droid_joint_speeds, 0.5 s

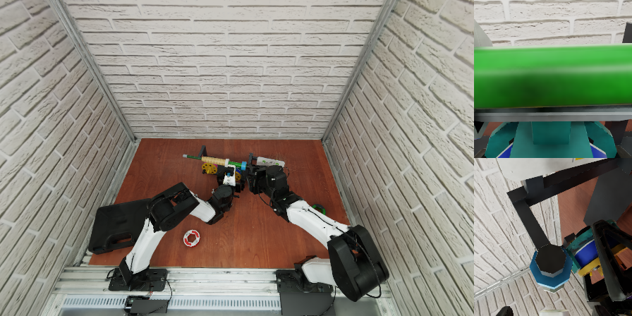R joints 26 76 39 15 -6 107, 365 -111 197, 79 49 -37, -48 10 -87, 55. L joints -49 132 61 69 -37 -1, 429 -41 107, 98 -21 -4, -21 -98 -1, 79. Camera -112 -58 881, 63 0 -78, 1 -100 0

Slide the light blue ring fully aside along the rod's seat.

[0.00, 0.04, 0.02, 0.03, 0.00, 0.00, 0.40, 0.01, -0.01, 0.00, -0.02, 0.02, 0.00, 0.26]
